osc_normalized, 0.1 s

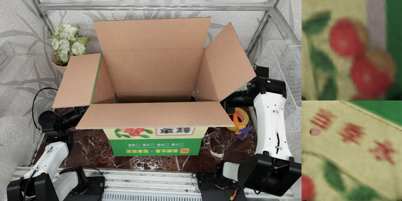R 246 -241 277, 36 71 -61, -87 1 -49, 93. L 255 186 276, 46 -88 8, -16 1 99, 92. Camera -143 -19 878, 56 1 -83, -3 -100 -3

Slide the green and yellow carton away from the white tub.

[-0.006, 0.002, -0.025, -0.007, 0.005, 0.002, -1.00, 0.002, 0.000, -0.023, -0.003, 0.012, 0.002, -0.98]
